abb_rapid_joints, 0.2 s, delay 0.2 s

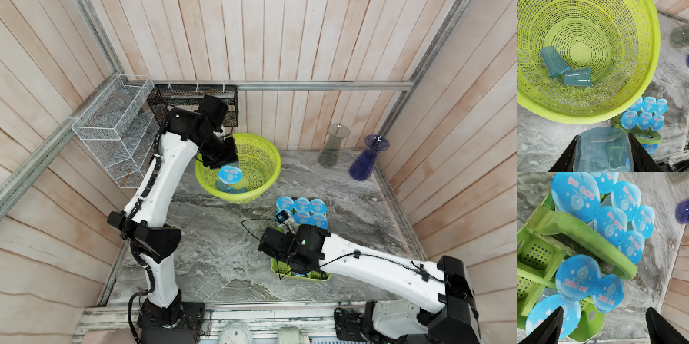R joints 67 89 72 -75 37 33, 197 -107 165, 54 -26 -80, 40 -76 52, 76. L joints -20 113 139 -90 7 -34, 390 143 308, 36 -26 -90, 15 -93 33, 42. Camera -51 28 799, 63 4 -77, 6 -100 0
T_ROB_R: MoveAbsJ [66.6,89.0,72.2,-74.8,37.5,33.0], vmax, fine, tool0;
T_ROB_R: g_MoveTo 76.0;
T_ROB_L: MoveAbsJ [-19.6,112.7,138.6,-90.0,7.0,-34.0], vmax, fine, tool0;
T_ROB_L: g_MoveTo 42.3;

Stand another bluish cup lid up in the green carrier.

T_ROB_R: MoveAbsJ [68.6,89.8,76.6,-77.8,43.9,22.7], vmax, fine, tool0;
T_ROB_R: g_MoveTo 76.2;
T_ROB_L: MoveAbsJ [-28.3,109.9,126.7,-85.2,3.8,-33.9], vmax, fine, tool0;
T_ROB_L: g_MoveTo 0.0;
